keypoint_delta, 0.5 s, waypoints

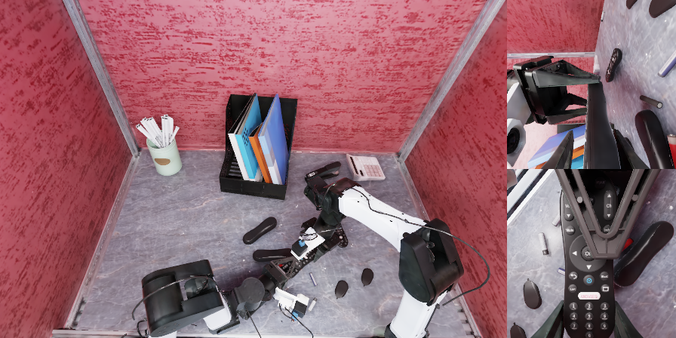R 181 802 355, -27 92 -28, -65 4 76, 45. L 119 796 315, 74 13 66, -9 99 -9, 42. Camera 910, 1 76 65, 100 -1 0

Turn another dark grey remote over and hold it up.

R496491497465503545523497477 L503500502506456502498540494
